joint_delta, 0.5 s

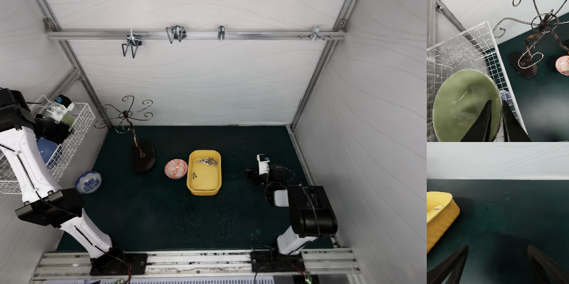R joints -2 92 25 38 -19 -1, 388 -267 65, 84 29 -45, 26 -96 -13, 94. L joints 33 107 143 -89 21 49, 369 472 372, 66 0 -75, -30 -92 -25, 15. Camera -136 -46 883, 65 -2 -76, -2 -100 1

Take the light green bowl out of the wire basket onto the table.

L496500497494494501485
